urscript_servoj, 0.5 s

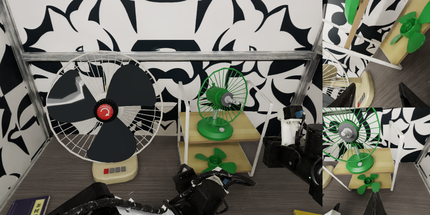R joints 1 66 51 -3 -5 3, 394 -286 292, 94 10 -31, 8 -99 -7, 0. L joints -56 129 82 27 -55 40, 416 -87 129, 98 -1 -22, -19 -51 -84, 68. Camera -52 6 671, 85 0 -52, 0 -100 0
servoj([0.0151, 1.1445, 0.8846, -0.0564, -0.0933, 0.0439]) # right
rq_move(255) # right
servoj([-0.9696, 2.2573, 1.4271, 0.4652, -0.9578, 0.7041]) # left
rq_move(62) # left

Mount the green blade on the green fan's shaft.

servoj([0.0246, 1.1413, 0.8793, -0.0586, -0.1446, 0.0393]) # right
servoj([-1.0502, 2.4991, 1.6781, 0.4800, -0.9981, 0.9303]) # left
rq_move(60) # left
